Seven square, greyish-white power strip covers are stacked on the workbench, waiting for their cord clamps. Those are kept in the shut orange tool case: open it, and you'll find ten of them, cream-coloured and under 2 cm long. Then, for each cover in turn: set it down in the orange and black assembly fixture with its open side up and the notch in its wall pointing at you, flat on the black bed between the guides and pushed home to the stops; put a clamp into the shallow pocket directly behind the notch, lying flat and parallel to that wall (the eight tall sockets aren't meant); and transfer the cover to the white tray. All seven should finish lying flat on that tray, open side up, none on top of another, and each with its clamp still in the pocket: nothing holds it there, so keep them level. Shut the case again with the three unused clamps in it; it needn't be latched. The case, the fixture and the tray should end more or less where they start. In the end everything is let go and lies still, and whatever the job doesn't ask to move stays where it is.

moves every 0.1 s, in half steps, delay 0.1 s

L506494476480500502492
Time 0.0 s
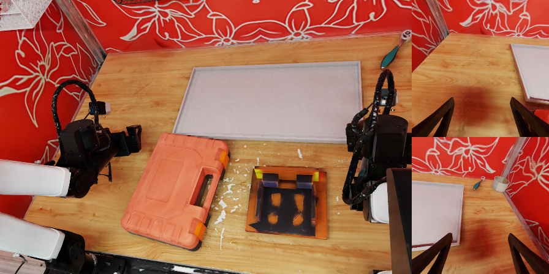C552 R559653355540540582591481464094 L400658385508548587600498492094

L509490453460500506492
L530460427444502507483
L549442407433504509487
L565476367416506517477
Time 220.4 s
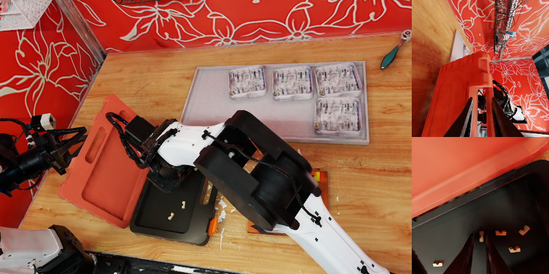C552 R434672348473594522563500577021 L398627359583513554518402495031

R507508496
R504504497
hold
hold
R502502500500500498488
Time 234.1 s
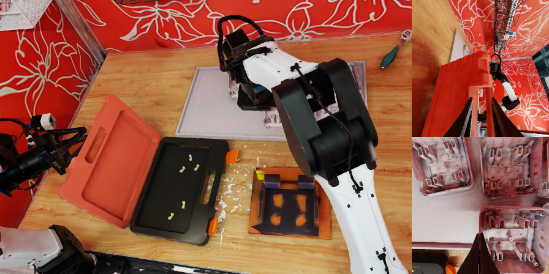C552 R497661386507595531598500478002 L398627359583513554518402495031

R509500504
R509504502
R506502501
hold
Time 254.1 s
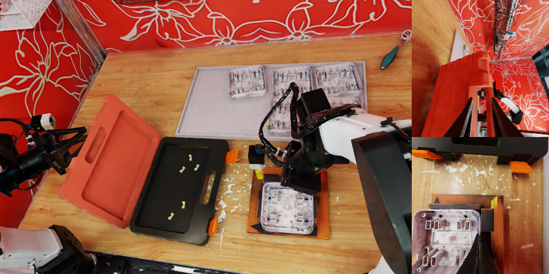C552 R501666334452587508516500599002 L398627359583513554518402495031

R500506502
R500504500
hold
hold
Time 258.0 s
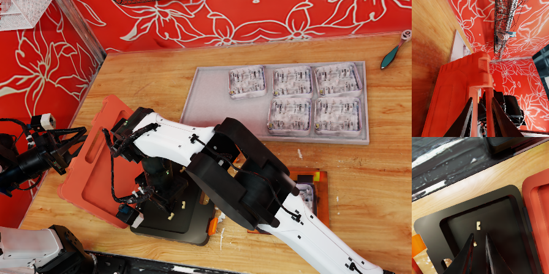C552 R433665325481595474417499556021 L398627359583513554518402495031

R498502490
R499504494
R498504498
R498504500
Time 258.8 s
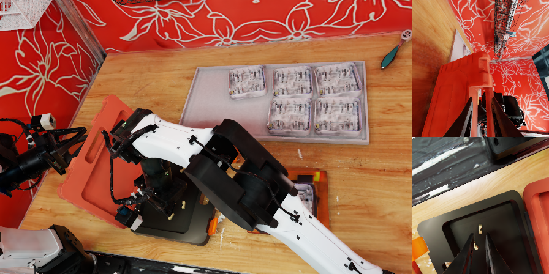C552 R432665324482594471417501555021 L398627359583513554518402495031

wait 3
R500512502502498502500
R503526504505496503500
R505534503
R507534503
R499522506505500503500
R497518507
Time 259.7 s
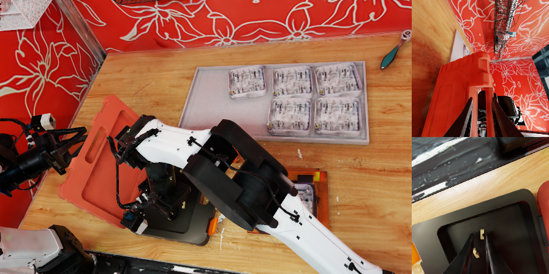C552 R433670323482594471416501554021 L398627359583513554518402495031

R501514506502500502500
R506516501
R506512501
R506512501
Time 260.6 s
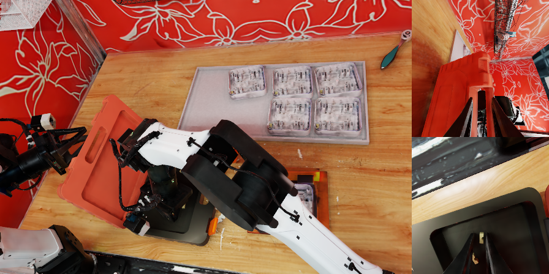C552 R433673323482594471416500554021 L398627359583513554518402495031

hold
hold
R502500502500502500487
R502500502502502500487
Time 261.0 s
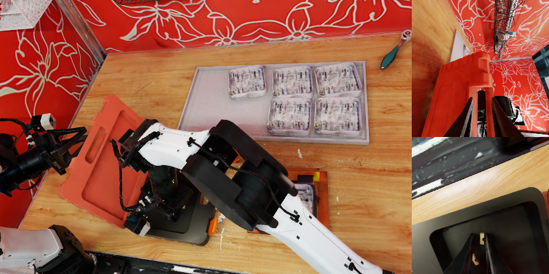C552 R433673323481594471416500554018 L398627359583513554518402495031

R502500502502500498485
R500500502502500500492
R503500504502502498500
R504500501
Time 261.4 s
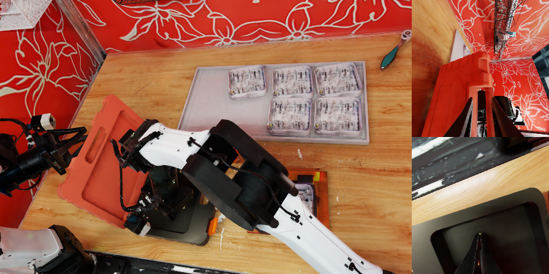C552 R434673323481594471416500554005 L398627359583513554518402495031

R507478503502510498500
R509458504502516500496
R535426501504536499497
R559396501507552503497
R598392499507570507496
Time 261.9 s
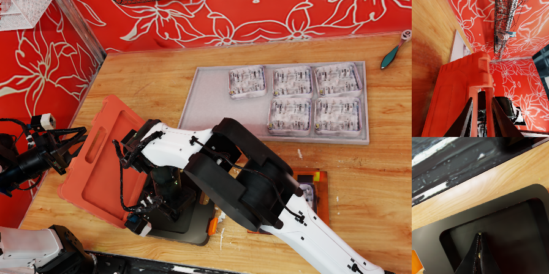C552 R438671321482594471421503561005 L398627359583513554518402495031

R618404501510580510497
R641440490507582507496
R648466487505582505496
R648478483505580503496
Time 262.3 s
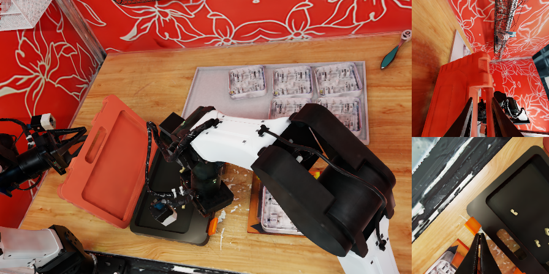C552 R462658317473594481449502586005 L398627359583513554518402495031

R649478483505578503496
R626482489507568503496
R608488491507560505496
R586502493507548503496
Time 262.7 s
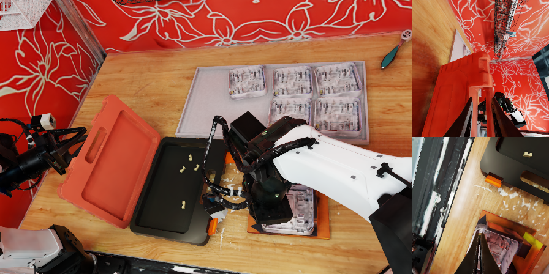C552 R488657311468595494486502599005 L398627359583513554518402495031

R578512493505540503496
R567516499505536503496
R560520502507532503496
R537516503504522501496
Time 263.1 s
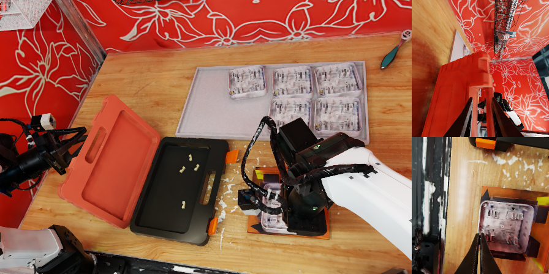C552 R502660309467594502509502600005 L398627359583513554518402495031

R519514502504512501496
R505504507504504501496
R500498508504502501496
R498494511506502501496
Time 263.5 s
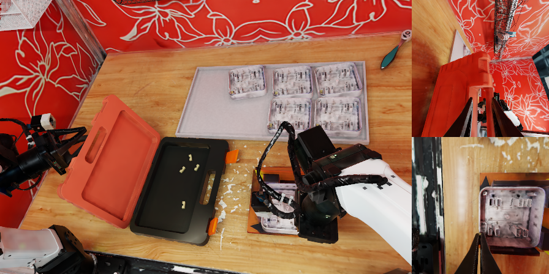C552 R506664307468595503516502599005 L398627359583513554518402495031

R498492511506502501496
R498492511
R500492508
R500494508
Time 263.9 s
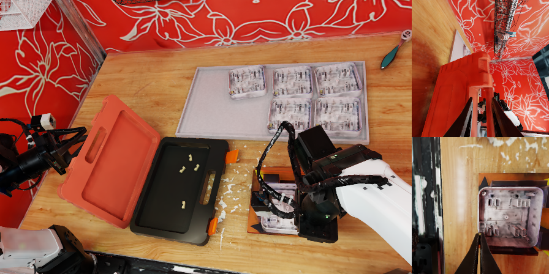C552 R506663308468595504516501599005 L398627359583513554518402495031

R499494506
R499496504
R499496504
R498498502
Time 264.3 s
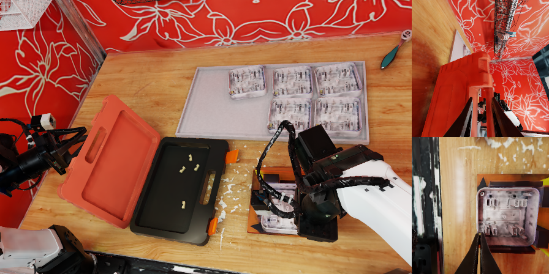C552 R506663308468594505517500599005 L398627359583513554518402495031

R498498502
R498498502
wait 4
R498500502
R498500502
R496504503
R498506502
R498508500
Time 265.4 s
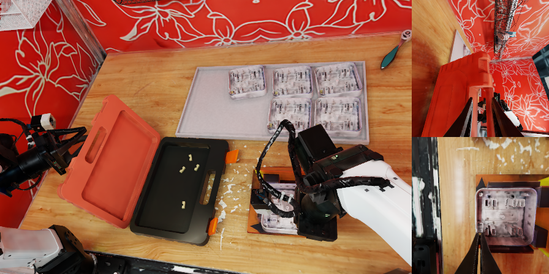C552 R506663309467594507517499598005 L398627359583513554518402495031

R500510498
R499510496
R501510494
R500510492
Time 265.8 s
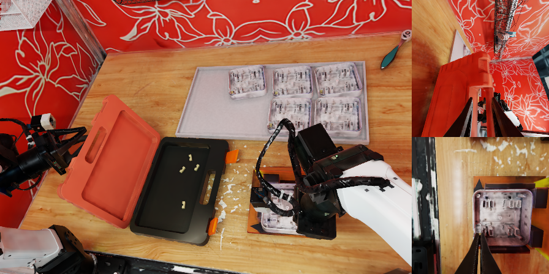C552 R506663310467594508518498598005 L398627359583513554518402495031

R500512492
R500512492
R500510492
R500508490
R500506492
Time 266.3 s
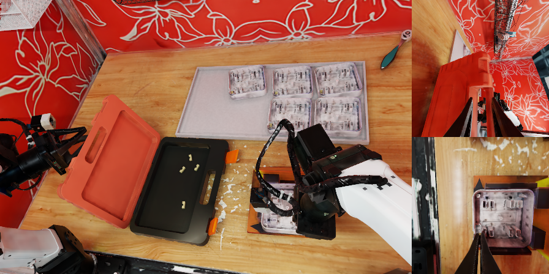C552 R505663310467594507518499598005 L398627359583513554518402495031

R501504494
hold
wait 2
R500500500498500500514
R500500500500500500508
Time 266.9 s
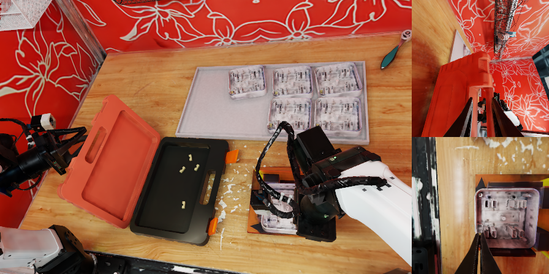C552 R506664309467594506517499598006 L398627359583513554518402495031

R502500498498500500505
R502500498
R502498500
R502494502500504500500
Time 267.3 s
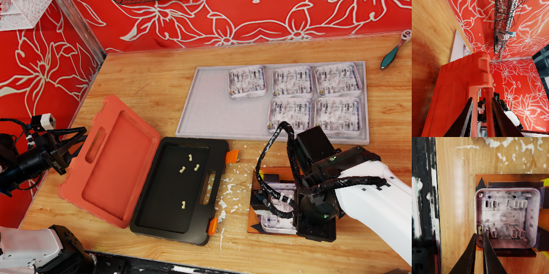C552 R506664309468594506517500598013 L398627359583513554518402495031

R490494502500504500509
R478494500502504500509
R471494496500500502512
R469492496502500502507
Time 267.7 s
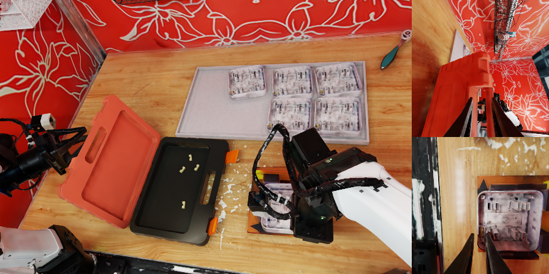C552 R504664308468595505517501599022 L398627359583513554518402495031

R480492500
R489494504
R496494511
R498494511
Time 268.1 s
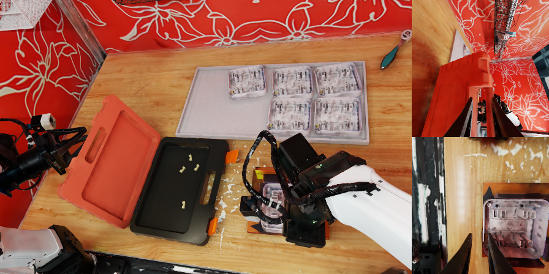C552 R501664306468595504517501599027 L398627359583513554518402495031

R498494509
R498494509
R498494509
R497494507
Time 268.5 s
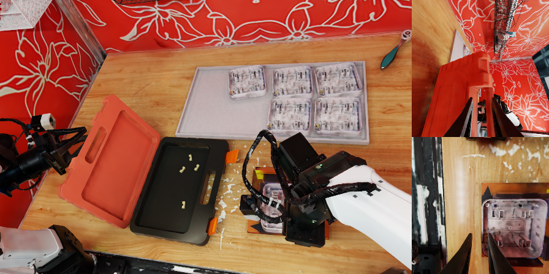C552 R501664307468595505517501598027 L398627359583513554518402495031

R499496504
R499496504
R498496502
hold
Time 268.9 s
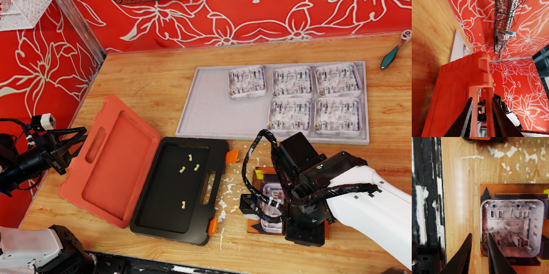C552 R501664307467594506518500598027 L398627359583513554518402495031

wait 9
R486496503503496518500
R473492507507492535500
R471496506509490547500
R475506499508490549500
R480514494505492538500
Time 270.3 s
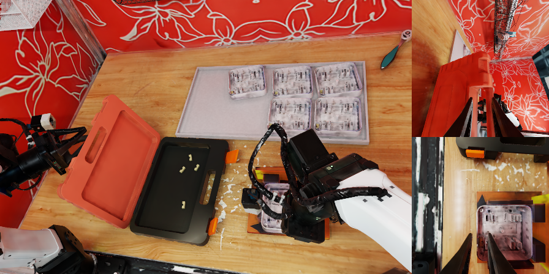C552 R499662309455589510518498598027 L398627359583513554518402495031

R483514495503492526500
R487518494501494516500
R494526489498496509500
R497526486495496505500
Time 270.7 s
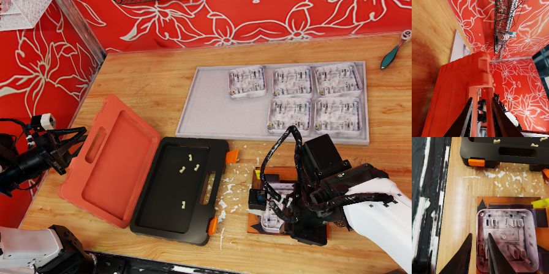C552 R497664309446583511517498598027 L398627359583513554518402495031

R497520486495496505500
R496512491497498505500
R498510490497498505500
R498512488495498505500
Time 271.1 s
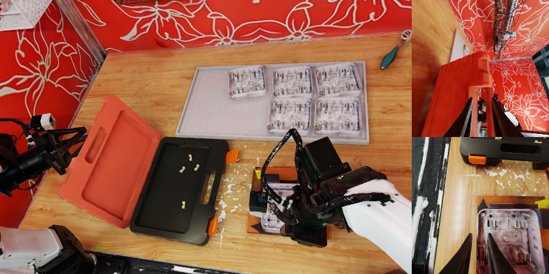C552 R497666309446583511517498599027 L398627359583513554518402495031

R497512486495498505500
R498510488496498503500
R498504492
hold
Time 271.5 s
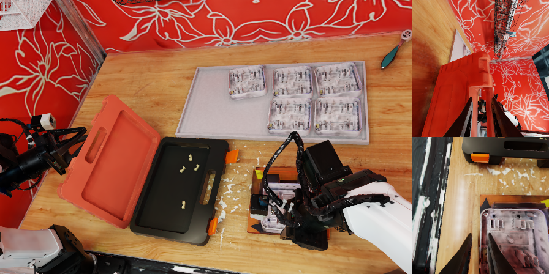C552 R497667308445583509516500599027 L398627359583513554518402495031

hold
hold
hold
hold
R500500500500500500483
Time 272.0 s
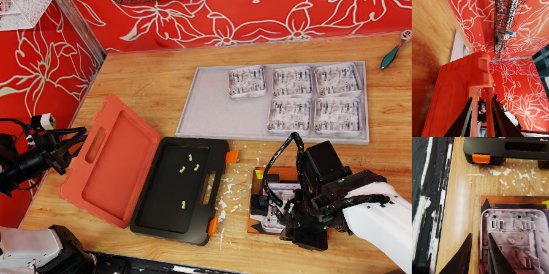C552 R497667308444582509516500599027 L398627359583513554518402495031

R500500502500500500483
R500502500498500500480
R502502498498500500489
R501500496
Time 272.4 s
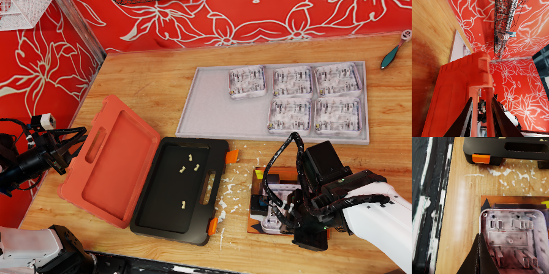C552 R497667308444582509516500599002 L398627359583513554518402495031

R502500491496500499500
R504492487493502497500
R503486483493502497499
R504476477493502497499
R503466475493502497499
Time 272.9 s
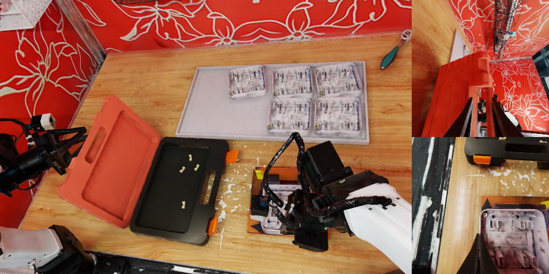C552 R497666307444582509516500599002 L398627359583513554518402495031

R502454477493502497499
R500448482493502495499
R501446494495504497499
R502446502497506496499
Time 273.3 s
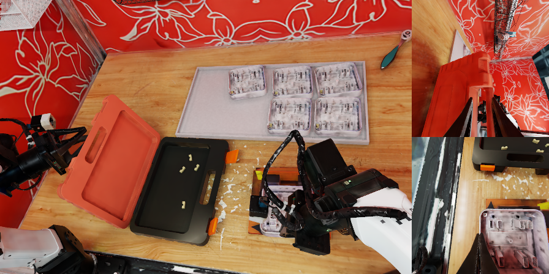C552 R497660304443582508515501599002 L398627359583513554518402495031

R497450527501518496499
R491454549505528497499
R479464588506558499499
R467470621506586501499
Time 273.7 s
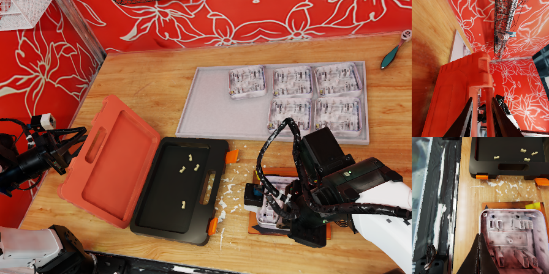C552 R496654307444582512522501597002 L398627359583513554518402495031

R455474652507606503499
R451472675511620504499
R452468691515626505499
R459468694517630505499
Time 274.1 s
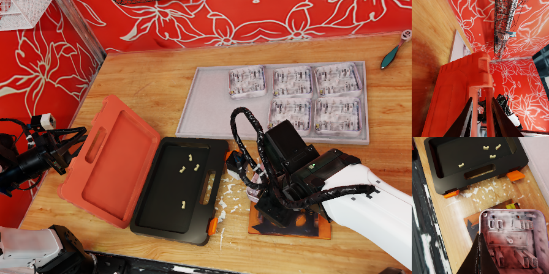C552 R488655322457586529559503580002 L398627359583513554518402495031

R468472690517630503499
R477474684516628499499
R483472681518626497499
R490474675515624495499
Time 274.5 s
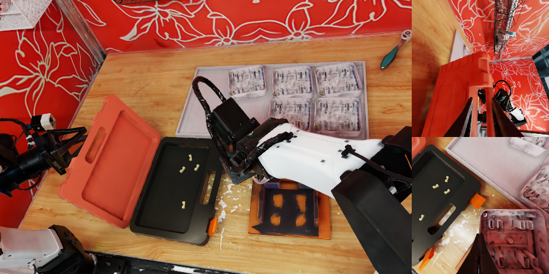C552 R480656348482587546593500536002 L398627359583513554518402495031

R495482652513608495499
R499488631513594493499
R503502606509560492499
R501508596507532493499
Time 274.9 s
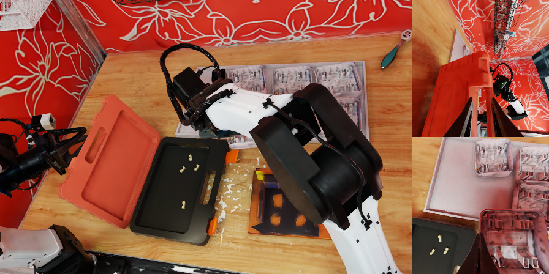C552 R473655373505585552599501490002 L398627359583513554518402495031

R503516585504516491499
R506520591504512491499
R502516583506510491499
R500514573509508492499
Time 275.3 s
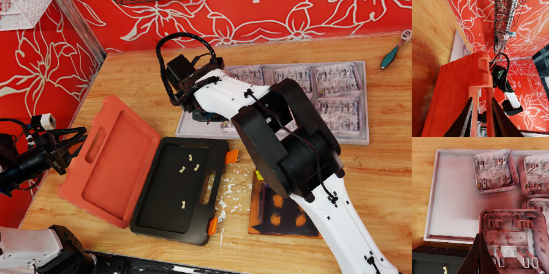C552 R470658387509585552598501481002 L398627359583513554518402495031

R505506544507506493499
R509498525506506491499
R513492514504506491499
R513492514507504493499
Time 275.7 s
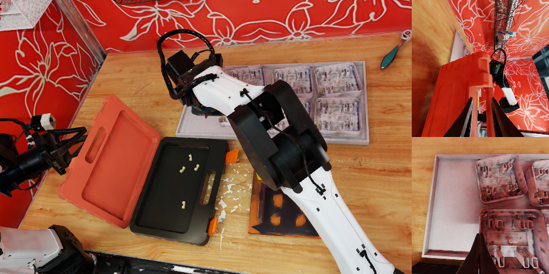C552 R469660393510585552598501480002 L398627359583513554518402495031

R511494514507504493499
R513498514507504493499
R513496512507506493499
R511496512505504495499
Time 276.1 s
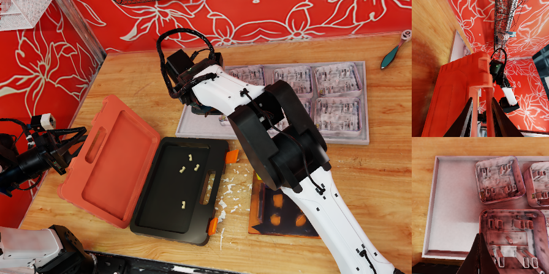C552 R469660393511584553598500480002 L398627359583513554518402495031

R506496509505504497499
R501494506
R499496504
R496496503
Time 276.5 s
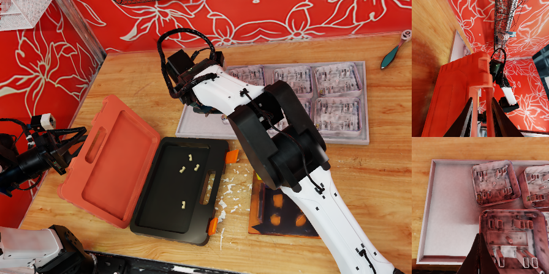C552 R471660394514583554598498478002 L398627359583513554518402495031

R496498501
R496500501
hold
hold
R496512503
